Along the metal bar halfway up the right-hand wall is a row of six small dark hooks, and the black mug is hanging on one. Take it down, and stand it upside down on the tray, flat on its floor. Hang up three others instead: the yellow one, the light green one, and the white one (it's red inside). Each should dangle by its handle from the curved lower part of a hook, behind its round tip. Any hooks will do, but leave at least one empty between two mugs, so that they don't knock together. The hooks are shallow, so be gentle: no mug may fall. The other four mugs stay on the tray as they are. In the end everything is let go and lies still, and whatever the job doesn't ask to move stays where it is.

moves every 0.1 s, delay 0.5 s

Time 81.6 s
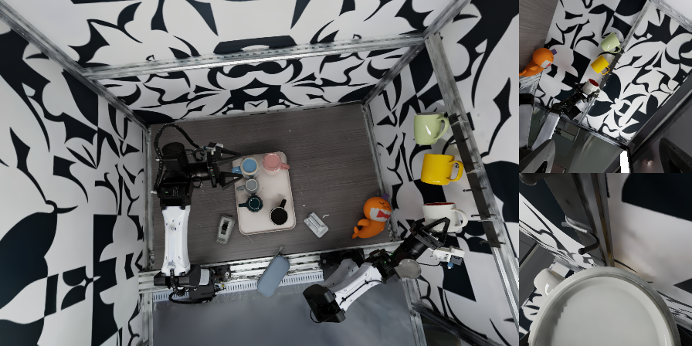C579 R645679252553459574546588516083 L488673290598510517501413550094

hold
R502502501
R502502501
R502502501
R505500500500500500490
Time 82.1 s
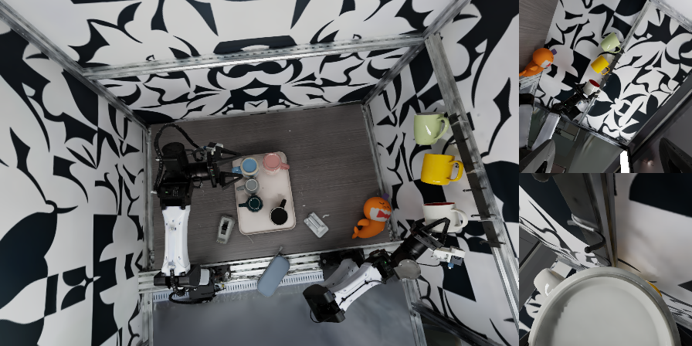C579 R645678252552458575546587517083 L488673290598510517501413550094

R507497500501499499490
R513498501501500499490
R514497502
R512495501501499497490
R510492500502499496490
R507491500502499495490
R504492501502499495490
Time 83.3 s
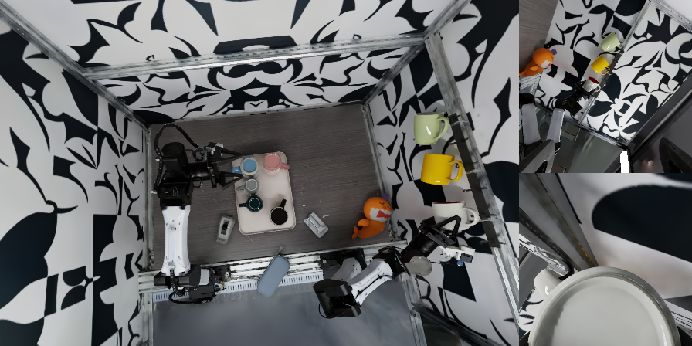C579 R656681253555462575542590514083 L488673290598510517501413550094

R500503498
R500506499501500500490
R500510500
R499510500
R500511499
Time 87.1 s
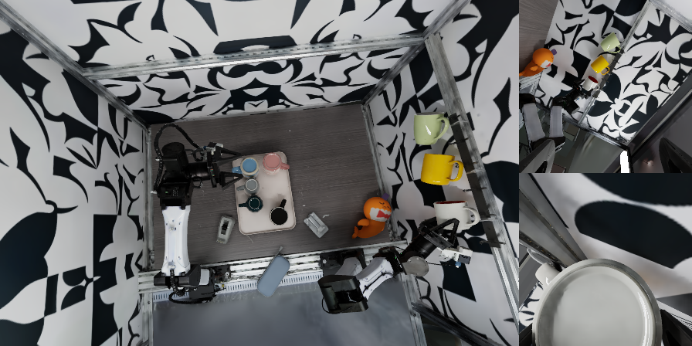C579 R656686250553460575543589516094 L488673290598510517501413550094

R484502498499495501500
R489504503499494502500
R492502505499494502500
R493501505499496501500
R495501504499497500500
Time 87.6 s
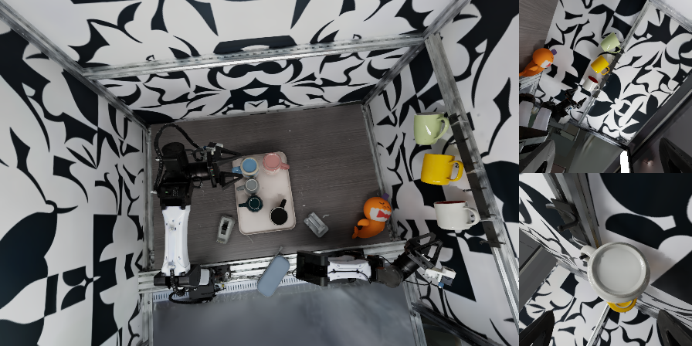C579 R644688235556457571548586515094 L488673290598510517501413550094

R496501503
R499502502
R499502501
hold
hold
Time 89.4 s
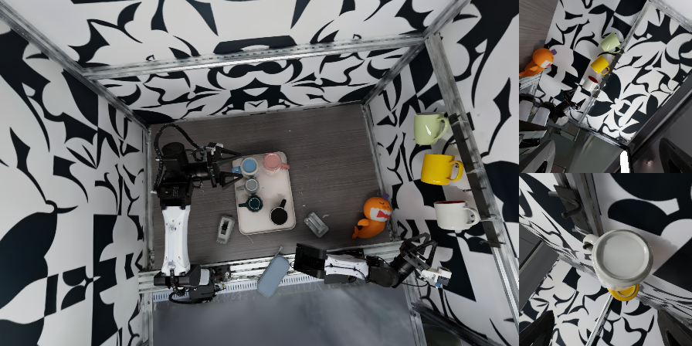C579 R641688235553458574546587516094 L488673290598510517501413550094

done
